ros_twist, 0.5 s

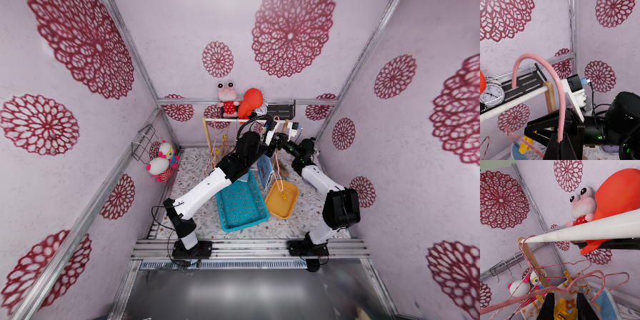R 464 -112 401, 60 77 22, 77 -48 -42, 20. L 346 -90 494, 74 -67 -2, -67 -74 -11, 4. Camera -112 56 891, 63 0 -77, 0 -100 0

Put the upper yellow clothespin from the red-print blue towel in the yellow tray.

right_twist: {linear: {x: 0.000, y: 0.001, z: -0.001}, angular: {x: 0.01, y: -0.01, z: 0.00}}
right_gripper: {position: 0.017}
left_twist: {linear: {x: 0.000, y: 0.000, z: -0.002}, angular: {x: 0.01, y: 0.00, z: 0.00}}
left_gripper: {position: 0.000}
